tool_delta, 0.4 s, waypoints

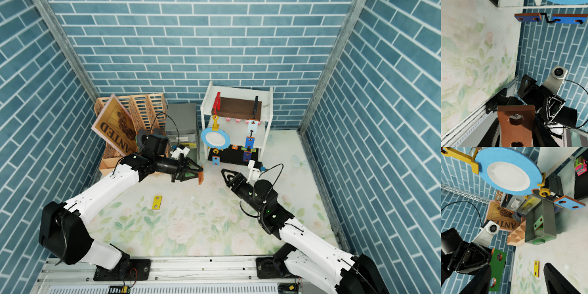R 29 653 403, -65 13 75, 37 92 16, 58. L -81 648 410, 89 45 5, 44 -89 14, 34. Camera 894, 0 77 64, 100 -1 0

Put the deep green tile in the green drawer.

R465441487542467554501 L496549485478493514494
